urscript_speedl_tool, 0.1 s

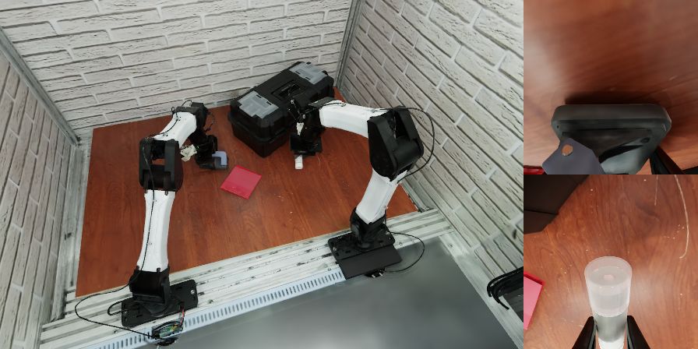R 129 775 661, -13 98 17, 99 13 2, 24. L -183 859 707, 26 96 5, 1 -6 100, 61. Camera 877, 0 80 60, 100 0 0

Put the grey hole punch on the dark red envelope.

speedl(in_tool([0.038, -0.027, -0.018, -0.20, 0.86, -0.28]), a=5) # right
rq_move(255) # right
speedl(in_tool([-0.106, -0.053, -0.055, 0.07, -0.04, 0.38]), a=5) # left
rq_move(199) # left
